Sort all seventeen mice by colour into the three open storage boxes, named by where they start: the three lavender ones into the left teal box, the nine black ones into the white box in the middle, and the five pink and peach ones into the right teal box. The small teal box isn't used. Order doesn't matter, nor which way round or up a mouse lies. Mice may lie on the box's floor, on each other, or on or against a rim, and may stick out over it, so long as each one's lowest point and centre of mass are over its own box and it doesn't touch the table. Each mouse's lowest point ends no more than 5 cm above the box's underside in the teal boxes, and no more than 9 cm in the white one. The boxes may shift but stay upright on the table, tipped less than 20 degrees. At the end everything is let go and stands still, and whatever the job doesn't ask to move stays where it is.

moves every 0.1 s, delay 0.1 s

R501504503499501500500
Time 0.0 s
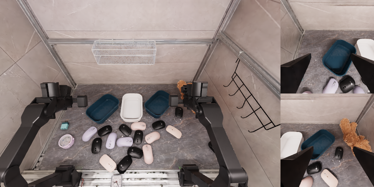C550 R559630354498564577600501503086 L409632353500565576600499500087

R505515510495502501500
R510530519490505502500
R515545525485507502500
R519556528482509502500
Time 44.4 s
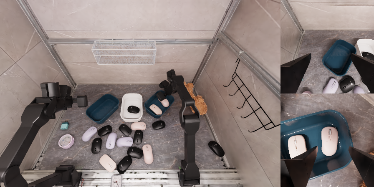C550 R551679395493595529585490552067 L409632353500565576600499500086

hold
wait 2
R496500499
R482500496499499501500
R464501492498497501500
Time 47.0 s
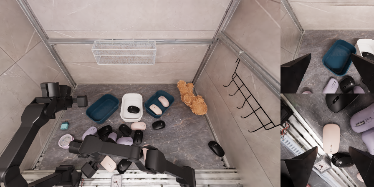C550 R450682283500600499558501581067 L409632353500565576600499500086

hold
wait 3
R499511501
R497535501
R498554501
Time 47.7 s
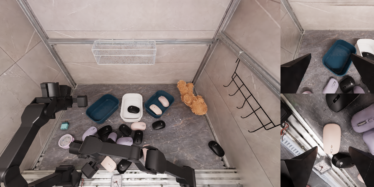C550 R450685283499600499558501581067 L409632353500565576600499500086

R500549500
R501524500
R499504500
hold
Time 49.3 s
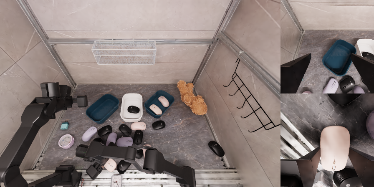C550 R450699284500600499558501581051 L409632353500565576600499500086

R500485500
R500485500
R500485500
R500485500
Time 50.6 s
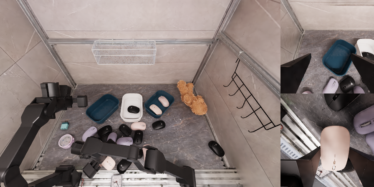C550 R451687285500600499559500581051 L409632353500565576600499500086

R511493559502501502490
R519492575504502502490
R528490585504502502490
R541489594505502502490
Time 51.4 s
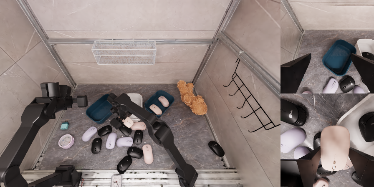C550 R478680348496599509563495577051 L409632353500565576600499500086

R592487573506503498490
R592489560506503497490
R589489548505503496490
R580488536505502496490
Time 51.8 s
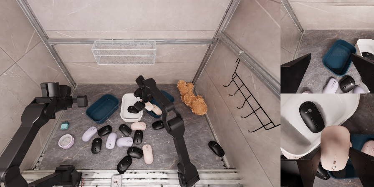C550 R514676376500599517566488574051 L409632353500565576600499500086

R569490525504501496490
R552495515502501497490
R531497508
R511498503
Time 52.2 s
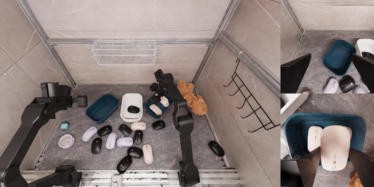C550 R539673385504598520567482572051 L409632353500565576600499500086

hold
hold
hold
hold
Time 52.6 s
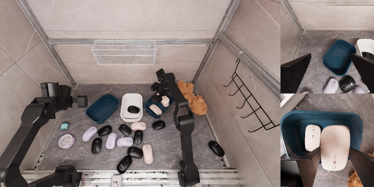C550 R540672385504598521567482572051 L409632353500565576600499500086

hold
R500521501496500499490
R500559502489500498490
R500571500487500498490
R500543498492500499490
R500509500
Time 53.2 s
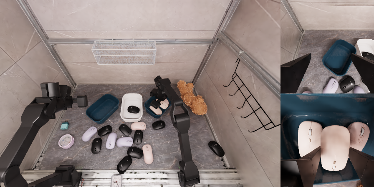C550 R540692385507599508567490574051 L409632353500565576600499500086

R500497501
hold
hold
hold
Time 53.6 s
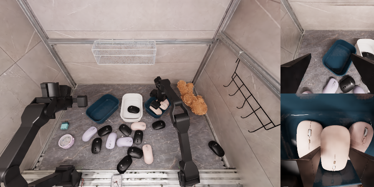C550 R540692385507599508567490574051 L409632353500565576600499500086

hold
R500500501500500500519
R499500501500500500519
R500494500501500500514
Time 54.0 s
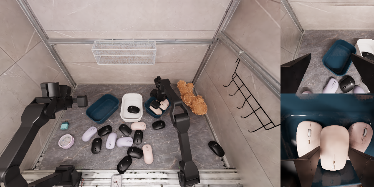C550 R540692385506599508567490574064 L409632353500565576600499500086

R500488499
R500485499502500500500
R500484499
R501486499502500500500
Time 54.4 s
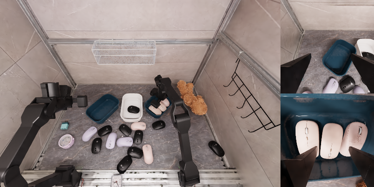C550 R540688385506599510567489574068 L409632353500565576600499500086

R501485499
R500486499502500501500
R501488500
R500494500
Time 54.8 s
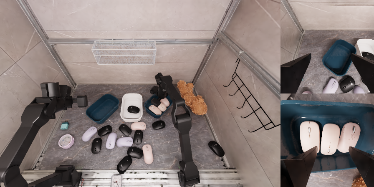C550 R540682385506599513567487573068 L409632353500565576600499500086

hold
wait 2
R499501499
R496500497500502500500
R489500494499505501500
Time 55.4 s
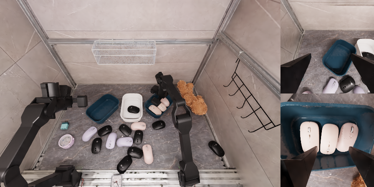C550 R540681385505599513567487573068 L409632353500565576600499500086

R483499490500507502500
R479499487500509503500
R475500483499510503500
R471500479498511503500
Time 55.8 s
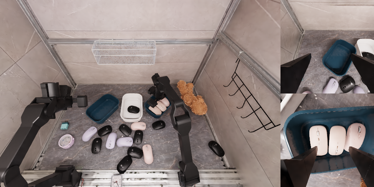C550 R533681381504599512574489566068 L409632353500565576600499500086

R469499475498513503500
R467500472499514504500
R467501470498515504500
R468501467498517504500
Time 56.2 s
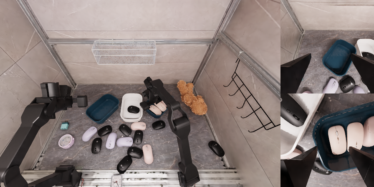C550 R521681370502600510585493552068 L409632353500565576600499500086

R469500464498517503500
R471501462498517503500
R474503461497517503500
R477503460497517502500
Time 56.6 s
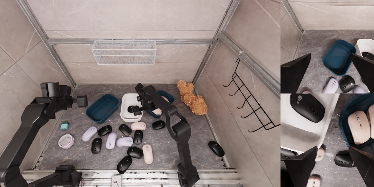C550 R509681356501600507595497531068 L409632353500565576600499500086

R480503460497517502500
R482503461497516502500
R485504463497515502500
R488504465497514501500
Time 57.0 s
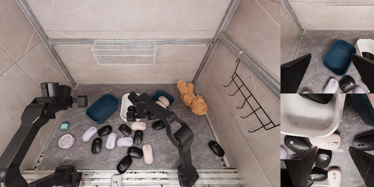C550 R501682340500600503600500508068 L409632353500565576600499500086

R491504467498513500500
R493504471498511500500
R495503475498510500500
R497503481499508500500
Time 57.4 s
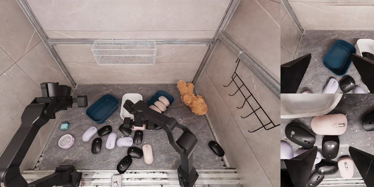C550 R498683328500600501600500491068 L409632353500565576600499500086

R497502486499506500500
R499501492500503500500
R500500497
hold
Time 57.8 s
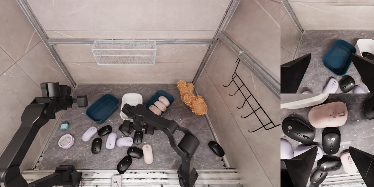C550 R497684323500600500599500484068 L409632353500565576600499500086

hold
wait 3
R499510500
R498530501
R499546500
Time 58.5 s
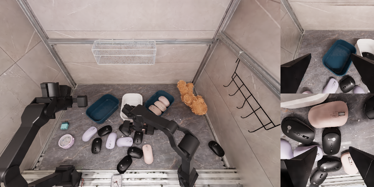C550 R497686323500600501599500484068 L409632353500565576600499500086

R500541499
R501519499
R500504500
hold
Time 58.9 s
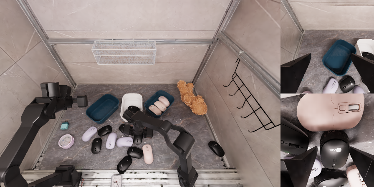C550 R497699323500600501599500484068 L409632353500565576600499500086

hold
hold
hold
R500500500500499500477
R500499500500499500477
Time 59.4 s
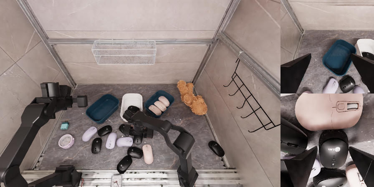C550 R497699323500600500599500484064 L409632353500565576600499500086

R500499500500500500487
R500500501500500500490
R499493500500500501490
R500487500500500500490
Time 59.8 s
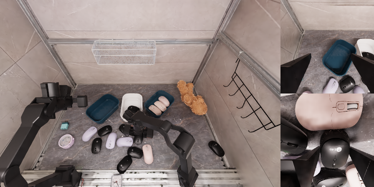C550 R497698323500600500599500485056 L409632353500565576600499500086

R500485500
R500485500
R501488499
R500488500
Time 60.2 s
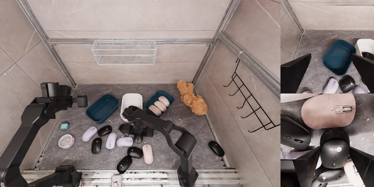C550 R497693323500600500599500484056 L409632353500565576600499500086

R501487500
R501484500
R501484500
R500488500
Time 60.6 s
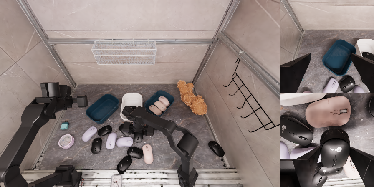C550 R497688323500600500599500484056 L409632353500565576600499500086

R500495500
hold
hold
hold
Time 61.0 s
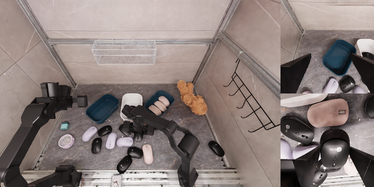C550 R497685323500600500599500484056 L409632353500565576600499500086

R499499501
R496498505500496501490
R493495510501492502490
R490493515502488503490
R488492519502485504490
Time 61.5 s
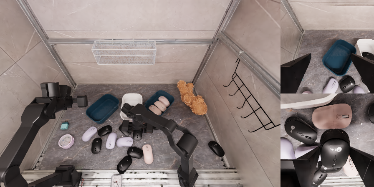C550 R495684325498600501600502491056 L409632353500565576600499500086

R486491523502482504490
R485490526503479504490
R485489529504477504490
R486489530505476504490
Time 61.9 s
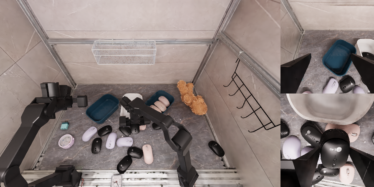C550 R489681335492600503598507517056 L409632353500565576600499500086

R486489531506476505490
R487489530506476505490
R489491529506476504490
R491491529507477503490
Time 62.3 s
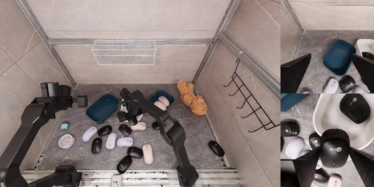C550 R484677347484598506586512549056 L409632353500565576600499500086

R493492526508478502490
R495493524507480502490
R497494520506483502490
R497495516505486502490
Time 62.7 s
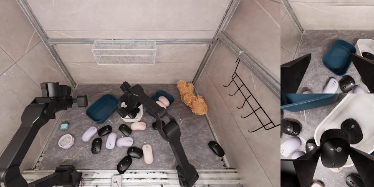C550 R481674357478597509568509573056 L409632353500565576600499500086

R498496512504490501490
R499498507503494501490
R499499502
hold
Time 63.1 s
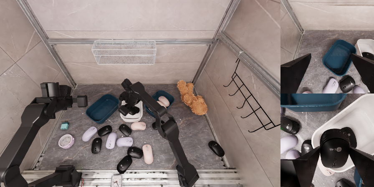C550 R480673361475596510558507581056 L409632353500565576600499500086

hold
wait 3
R499519501497500497490
R500554502491500493490
R501565501489501492490
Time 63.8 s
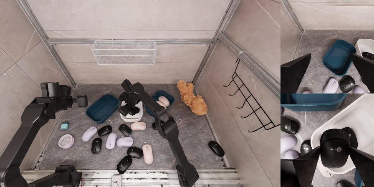C550 R480678361476597508558508581056 L409632353500565576600499500086

R501538499494500495490
R501507500
R500497501
hold
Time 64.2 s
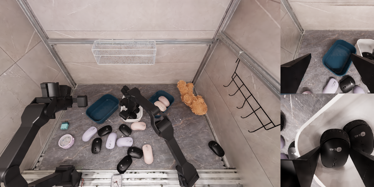C550 R481691361482598500559510580056 L409632353500565576600499500086

hold
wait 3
R500500500500500500514
R501501500500501500513
R500494500503500502510
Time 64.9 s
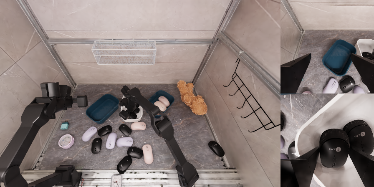C550 R481691361482598500559510580066 L409632353500565576600499500086

R499487500505500504500
R500485501507500506500
R500489501505500505500
R500490500505500504500
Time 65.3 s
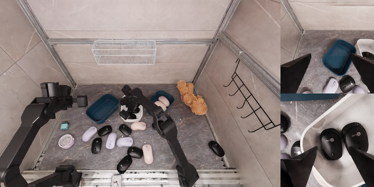C550 R480687361477597507558508581069 L409632353500565576600499500086

R499486500506500505500
R500485500507500506500
R500489500505500504500
R500495499
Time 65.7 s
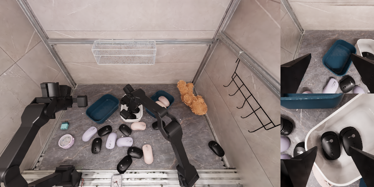C550 R480682361471594515558505582069 L409632353500565576600499500086

hold
hold
hold
R502500499500499500500
R505499494501496500500
